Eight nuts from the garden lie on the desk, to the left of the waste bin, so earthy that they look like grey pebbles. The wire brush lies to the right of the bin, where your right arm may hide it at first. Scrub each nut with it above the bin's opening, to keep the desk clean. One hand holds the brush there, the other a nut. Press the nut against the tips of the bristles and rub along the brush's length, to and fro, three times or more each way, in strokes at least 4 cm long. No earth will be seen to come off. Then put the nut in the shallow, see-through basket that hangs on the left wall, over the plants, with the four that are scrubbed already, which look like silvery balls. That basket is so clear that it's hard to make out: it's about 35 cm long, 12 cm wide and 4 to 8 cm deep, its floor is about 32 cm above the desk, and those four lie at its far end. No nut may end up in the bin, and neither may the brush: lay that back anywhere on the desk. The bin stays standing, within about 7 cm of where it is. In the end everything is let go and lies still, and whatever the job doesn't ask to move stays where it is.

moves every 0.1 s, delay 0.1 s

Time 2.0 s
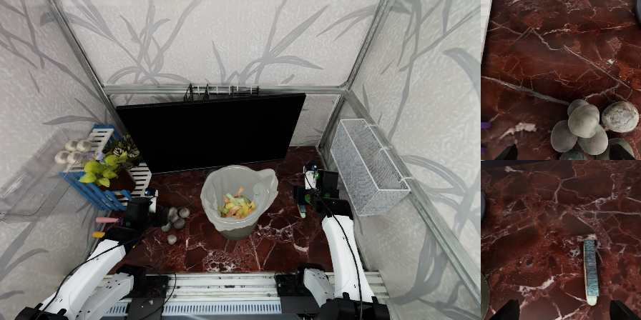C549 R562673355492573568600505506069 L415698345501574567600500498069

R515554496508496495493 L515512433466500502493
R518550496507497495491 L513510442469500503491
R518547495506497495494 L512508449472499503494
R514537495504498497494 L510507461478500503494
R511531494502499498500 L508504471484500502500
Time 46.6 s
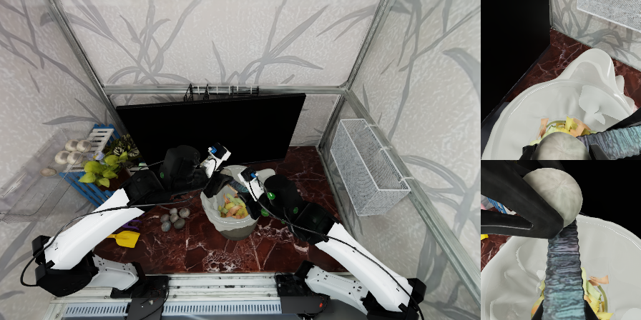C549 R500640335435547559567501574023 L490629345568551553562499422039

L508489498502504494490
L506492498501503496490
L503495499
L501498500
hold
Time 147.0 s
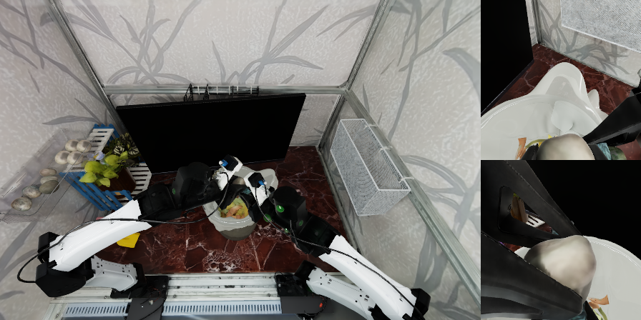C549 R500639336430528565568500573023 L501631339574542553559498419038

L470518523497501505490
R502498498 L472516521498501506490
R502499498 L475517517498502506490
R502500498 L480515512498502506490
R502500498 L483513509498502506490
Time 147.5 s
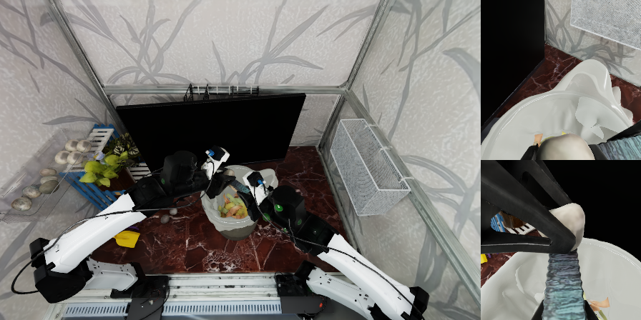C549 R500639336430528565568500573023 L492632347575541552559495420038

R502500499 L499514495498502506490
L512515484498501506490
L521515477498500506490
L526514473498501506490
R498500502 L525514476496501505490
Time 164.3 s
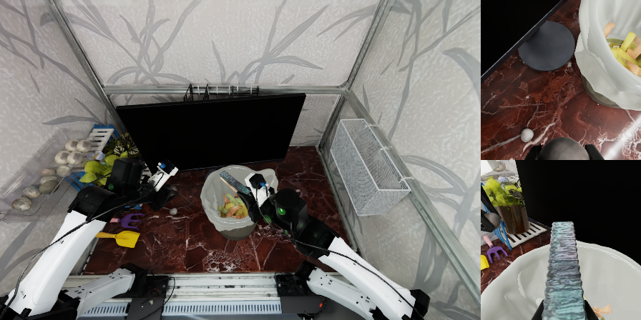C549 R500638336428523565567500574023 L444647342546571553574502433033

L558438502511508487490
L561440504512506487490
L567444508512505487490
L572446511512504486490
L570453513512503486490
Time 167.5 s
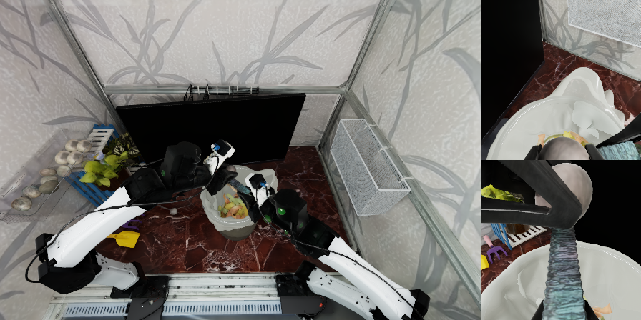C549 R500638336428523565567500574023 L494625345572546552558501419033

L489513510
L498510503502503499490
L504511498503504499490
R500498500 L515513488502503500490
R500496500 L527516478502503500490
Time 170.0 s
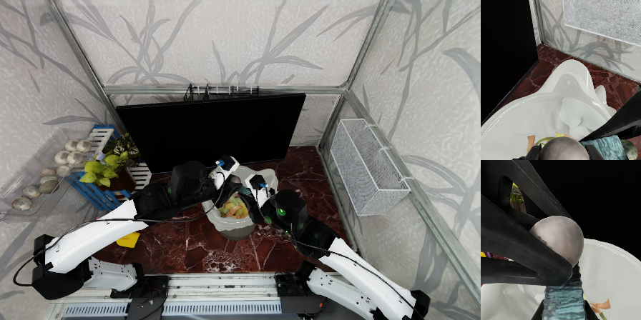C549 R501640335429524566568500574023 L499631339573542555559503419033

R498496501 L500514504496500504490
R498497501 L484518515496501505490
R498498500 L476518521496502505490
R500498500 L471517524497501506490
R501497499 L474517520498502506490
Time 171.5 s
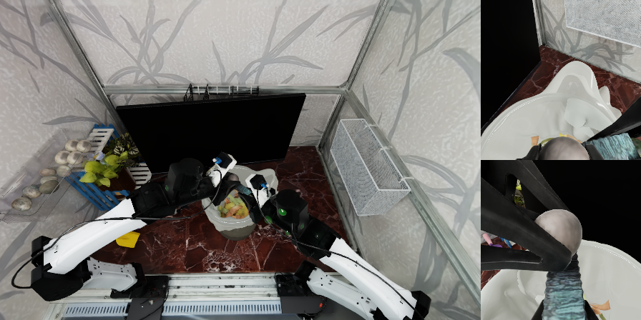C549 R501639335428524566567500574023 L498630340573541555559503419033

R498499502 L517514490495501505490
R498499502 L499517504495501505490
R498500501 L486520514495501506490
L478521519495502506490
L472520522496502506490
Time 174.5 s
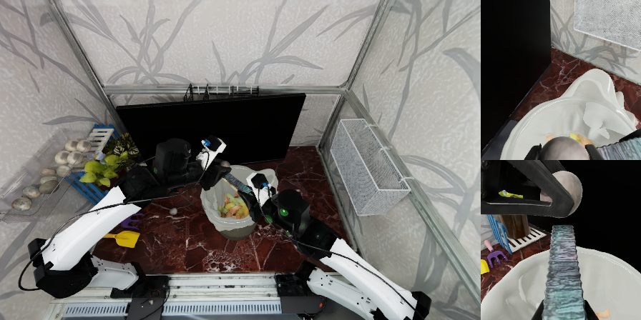C549 R500636335427519566567500574023 L488619348574541554559500419033

R500509502498500498490 L494500494497501506490
R500508501 L500515498496501507490
R499508500 L501515500497501507490
R500507500 L503511501498501505490
R500506500 L504508502499501504490
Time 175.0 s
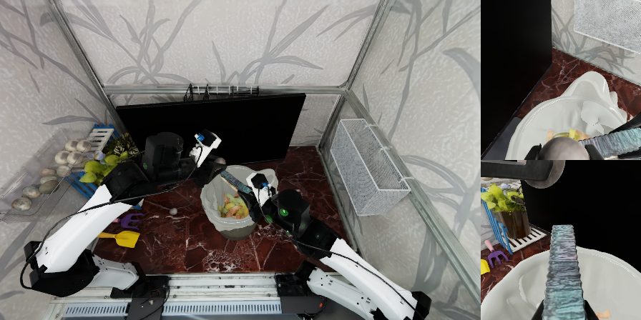C549 R500636335427519566567500574023 L486617346572544553559500419033

R500506500 L503505501500501503490
R500506500
R500506500 L500497500
R500506501 L500496500
R500505500 L500498500
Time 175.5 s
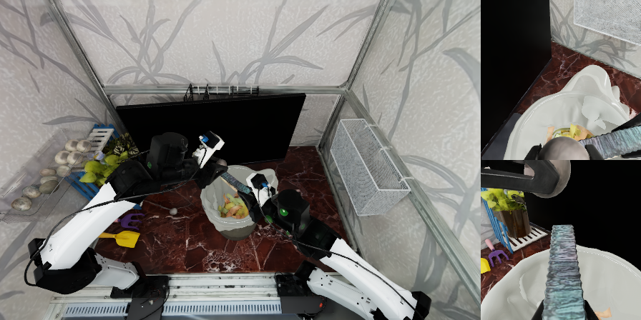C549 R500637335427520565567500574023 L487619347571547552559501419033

R500502500
hold
hold
hold
L480503500498492501490
L460505500497483503490
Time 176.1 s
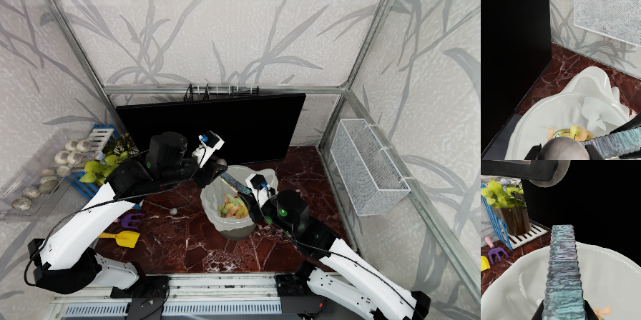C549 R500638335427521565567500574023 L487618347571547553559502419033

L433505495496473504490
L414502489495467504490
L404500488495464503490
L401502489494462503490
L405508490492463504490
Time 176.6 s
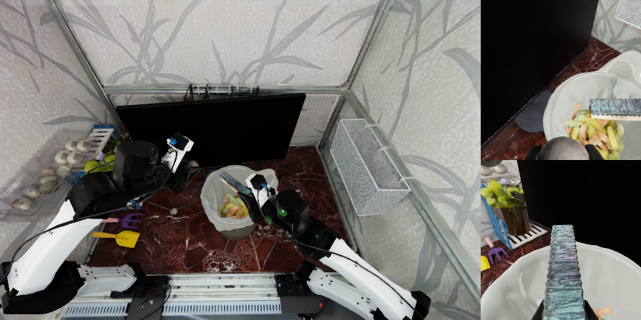C549 R500638335427521565567500574023 L462616343551549571580503440033

L408512489491463504490
L411510488491464503490
L412505485493465501490
L413502484494466500490
L416502483494467499490
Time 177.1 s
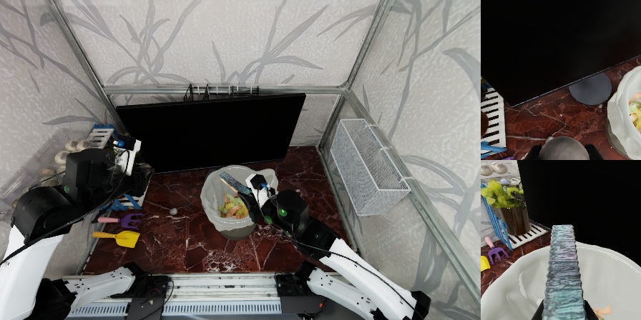C549 R500638335427521565567500574023 L428616340514554583598503481033

L420503483494467499490
L424504484494469498490
L425504484494469498490
L424505486494468497490
L425506487495468496490
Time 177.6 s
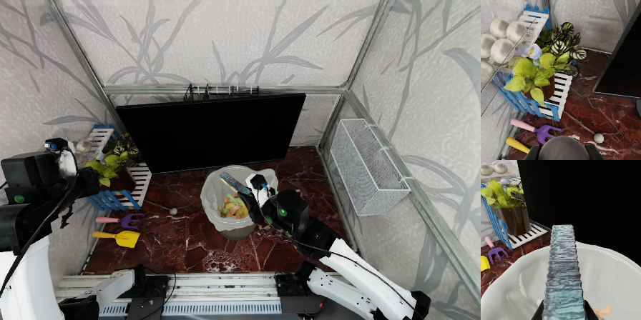C549 R500638335427521565567500574023 L390614333469557576593501537033

L424508488495467495490
L424510489495467494490
L423510489496467494490
L432517492496471492490
L440522493496475491490
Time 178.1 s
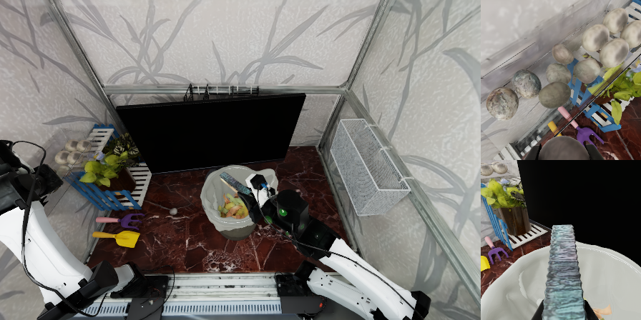C549 R500638335427521565567500574023 L356619328442566547565502576033

L461527498496484491490
L476528500496491491490
L487527501497495492490
L490528501497496491490
L493520501498497493490
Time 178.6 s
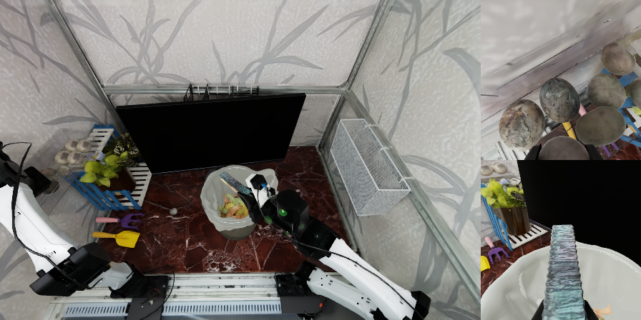C549 R500638335427521565567500574023 L343630328445577532552503585033

L495512501500497496490
L498506499501497497514
L499504499502497498511
L499503499502497498510
L499504498502498498500
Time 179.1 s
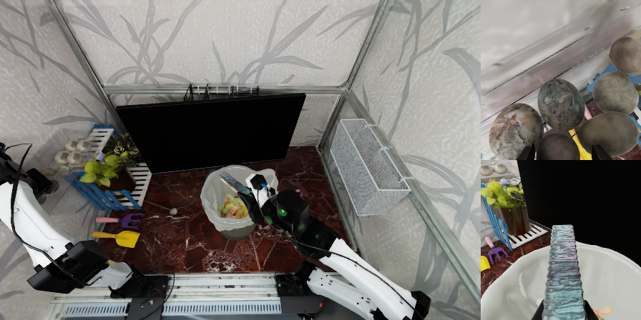C549 R500638335427521565567500574023 L342633329447579530552503586044

L499503498
L500502499
L502501500
L502501500
hold
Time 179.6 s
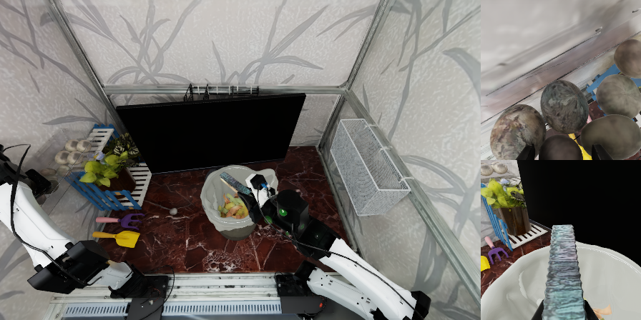C549 R500638335427521565567500574023 L341634328447579530550501587044

L501501499
L501501499
hold
hold
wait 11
L503488498501500504500
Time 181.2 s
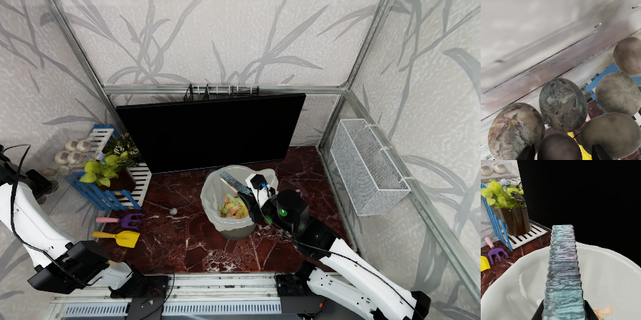C549 R500638335427521565567500574023 L341634328448580530550500586044

L505477497503500507500
L519462498507506513500
L531449499511512518500
L555465506510525515500
L570486514508535510500
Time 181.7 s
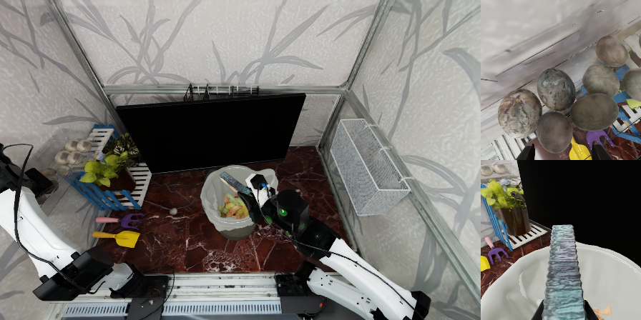C549 R500638335427521565567500574023 L348627326444574537556500583044

L574515522504540504500
L569530529501542502500
L561539534501541502500
L557540536503541503500
L552543537504539503505
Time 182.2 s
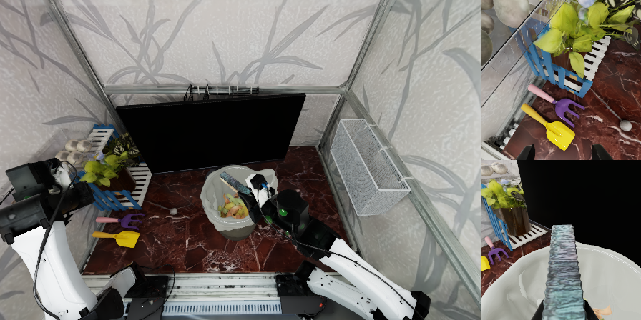C549 R500638335427521565567500574023 L382641331473574561591500541044

L548545539506538504505
L544548540507536504500
L541549540508535504500
L538550540510533504500
L537550541511532504500
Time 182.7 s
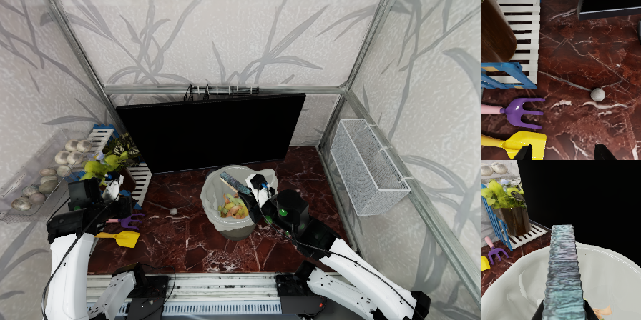C549 R500638335427521565567500574023 L399666339500578563600499501048

L535553539511528503500
L534553538511526503500
L529552533511520502500
L525550528511516501500
L519540521508512500500
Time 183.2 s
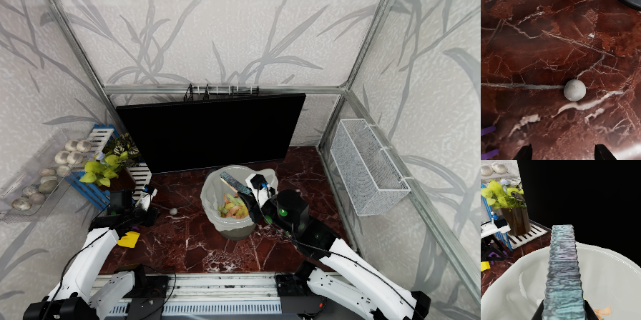C549 R500638335427521565567500574023 L411698345520581556595498470048

L515530516506509500500
L510510517507507500500
L508499515508505500500
L505491515509504500500
L505492512507503500500
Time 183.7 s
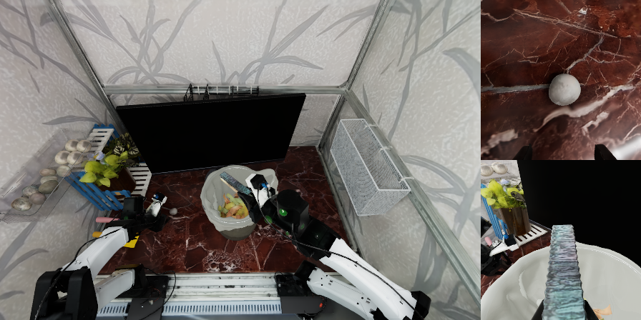C549 R500638335427521565567500574023 L415711346523581554593498463048

L505494509506503500500
L505494508505503499500
L504496506504502499500
L503497504
L502499502
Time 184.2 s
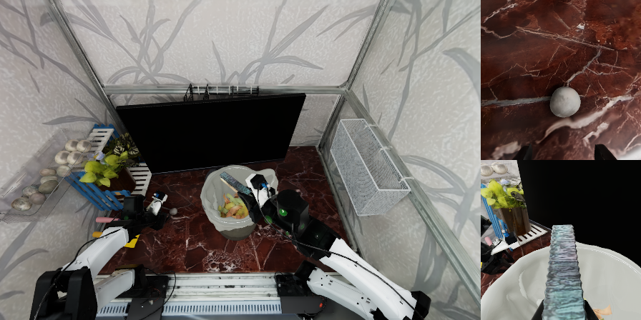C549 R500638335427521565567500574023 L416709349525578558592500461048

hold
hold
hold
hold
L504505510499500501500
L508509522
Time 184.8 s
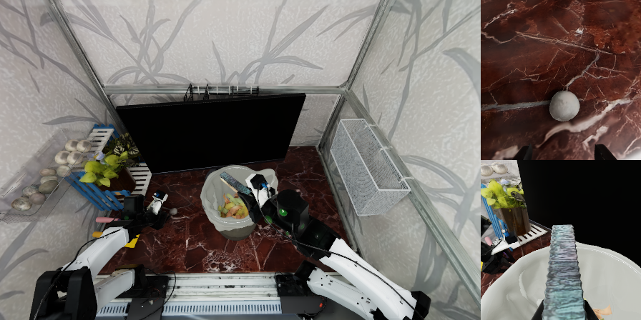C549 R500638335427521565567500574023 L416709349526577558592500460048

L511518530499499502500
L509518538502497502500
L504514534505496502500
L499511527506495501500
L498506518505495500500
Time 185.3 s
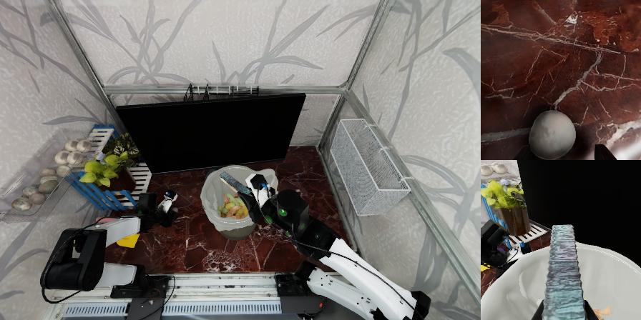C549 R500638335427521565567500574023 L421721355526582551590498457048

L497502513504496500500
L497500509502496501500
L497499506501497501500
L497499504501497501500
L496499504501497501500
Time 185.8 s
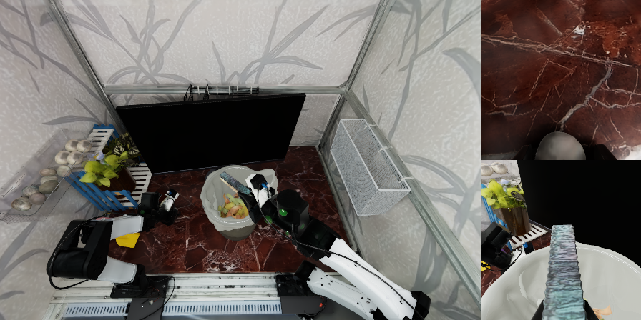C549 R500638335427521565567500574023 L422722358526580554590499457048

L496499504500497501500
L497500502500497500500
L498500502
L498499502
hold
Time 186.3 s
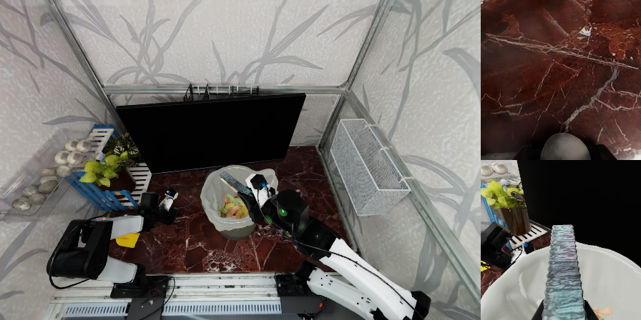C549 R500638335427521565567500574023 L421722358524580555591500460048

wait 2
L501499503
L502498506
L502498506500500500493
L502497505501500500493
L502498502500500500460
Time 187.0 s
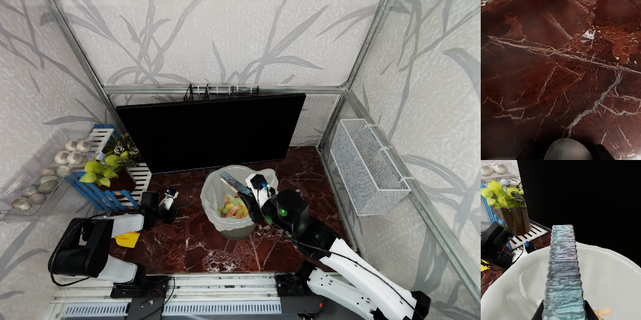C549 R500638335427521565567500574023 L421722359524580555592500460044

L502499501500500500460
L500492491499501499468
L498484480498502498468
L498465472500503497468
L500453465501504495490
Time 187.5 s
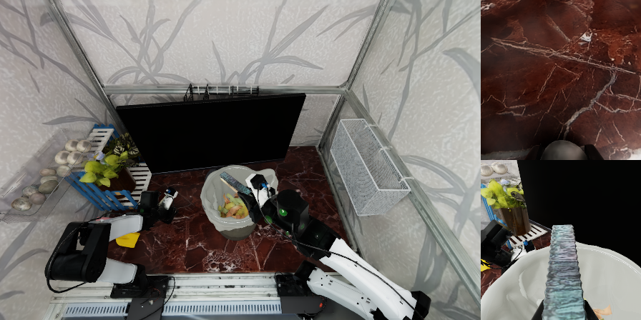C549 R500638335427521565567500574023 L421718358524579556592500461033

L508444466501507495490
L517441469500510495490
L526435477500513495490
L531432481501514495490
L534433482501515495490
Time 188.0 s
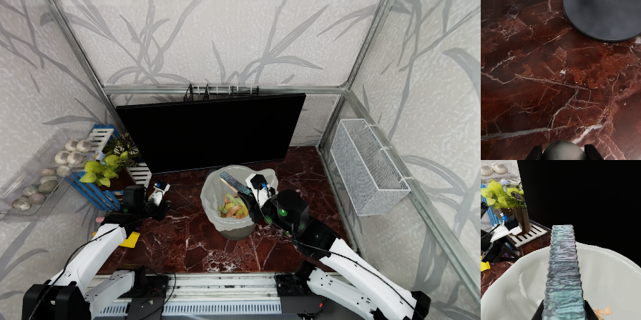C549 R500638335427521565567500574023 L424690353532570564589500455033

L534435483500515495490
L535435484500514495490
L536434486501513494490
L539437486500512494490
L540439487500511494490
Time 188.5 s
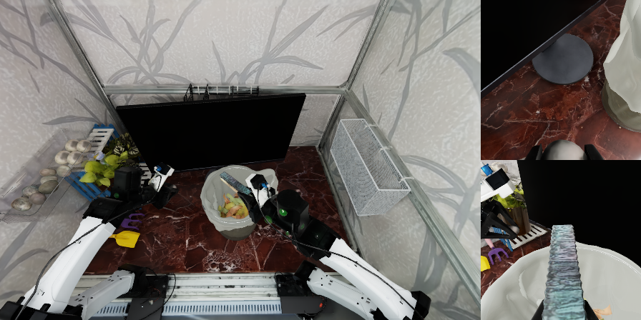C549 R500638335427521565567500574023 L440656352549561562579500438033

L544441487500510494490
L544443488501509495490
L548447488501507495490
L551451489501505495490
L557458488502504495490
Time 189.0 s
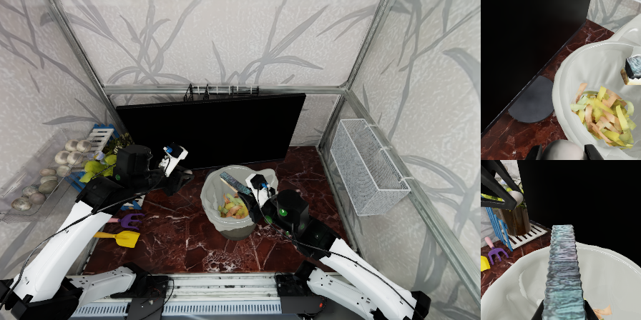C549 R500638335427521565567500574023 L463630348565552556566498425033

L560463488502503495490
L559472490502503496490
L556476493503502495490
L541492500503500496490
L530503505503500496490
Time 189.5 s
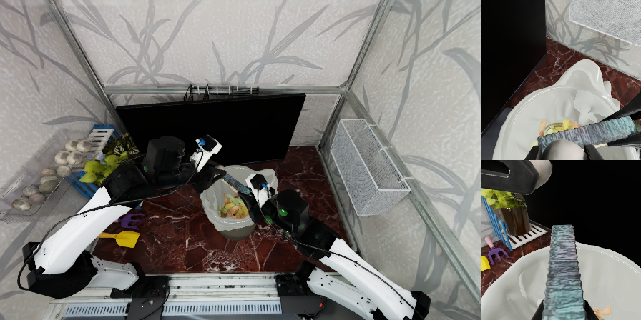C549 R500638335427521565567500574023 L488620343572548549558496419033

L516511508503499497490
L510517508501499499490
L505513506
L502503504
L502497504502499498490
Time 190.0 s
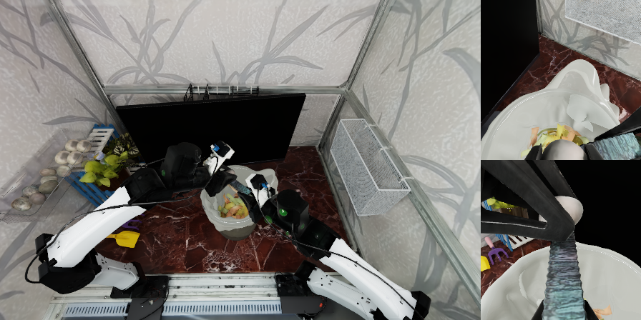C549 R500638335427521565567500574023 L494626344573549549558496418033

L501497503502499498490
L500498503
L500498503
hold
hold
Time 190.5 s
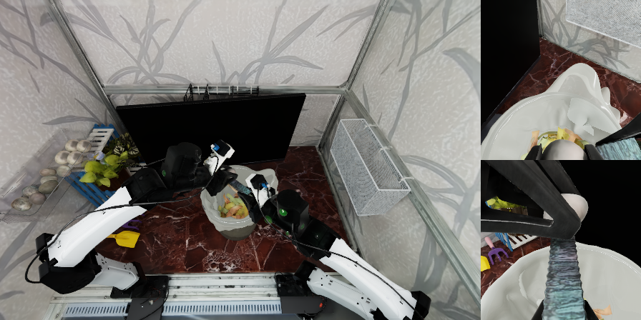C549 R500638335427521565567500574023 L494626344573547550558496419033

hold
hold
hold
hold
hold
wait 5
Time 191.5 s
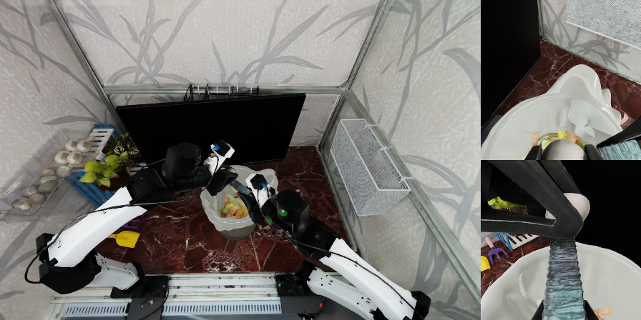C549 R500638335427521565567500574023 L494625345573546550558496419033

hold
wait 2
L495507505
L489514510
L487517511
L489513510
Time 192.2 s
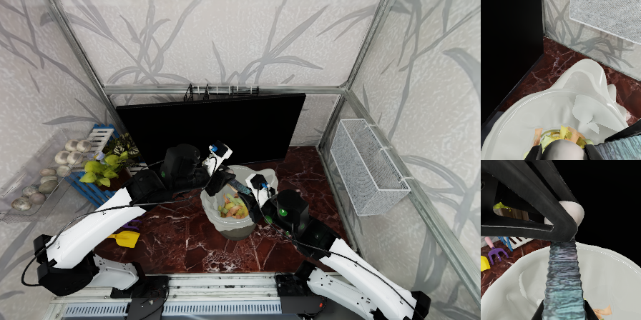C549 R500638335427521565567500574023 L492629346571548551560496420033

L498510503503503498490
L502512498503503499490
L515514487502503500490
R500497500 L526514478
R500496500 L534512472
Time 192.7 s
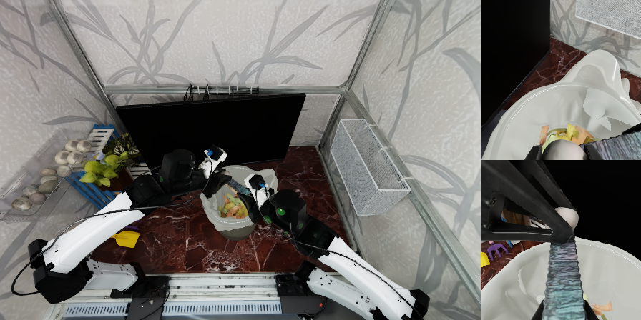C549 R500640335428524565567500574023 L492633346572544553560498420033

R500494501 L535511472
R500494501 L526510483497499502490
R499494501 L519509492496498502490
R499494501 L502511506496498503490
R499494501 L487514516496500503490
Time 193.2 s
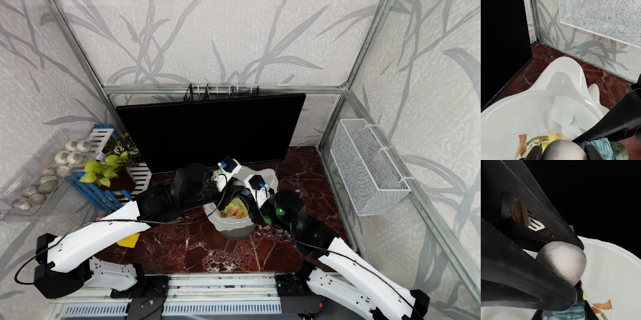C549 R500640335428524565567500574023 L500632338574542553559499419033

R499495500 L478516522496500503490
R499496500 L472517524496500504490
R500498499 L475519520497501506490
L479520516497503507490
L484519511496503507490
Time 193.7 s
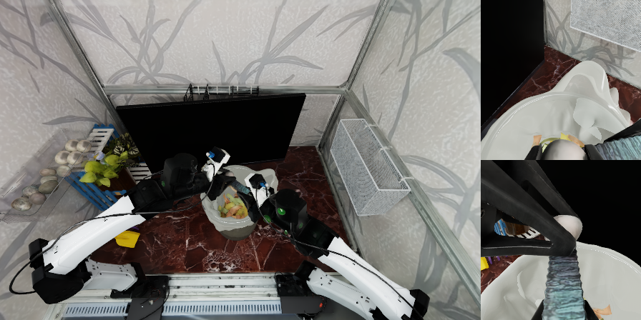C549 R500638336428522566567500574023 L492631347575540553560496420033

R501502499 L487517508496503507490
R501502499 L503519493496502507490
R501502499 L517520481496502507490
R501502499 L524519475496501507490
L529519472495501506490
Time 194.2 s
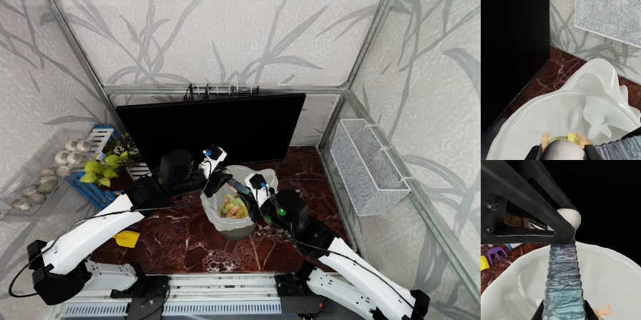C549 R500638335427522565567500574023 L491631347574540554559498420033

L527519476494500505490
R499501502 L526518481494499505490
R499500502 L520516487494500505490
R499499502 L515514491494500505490
R499499501 L498517504494500506490
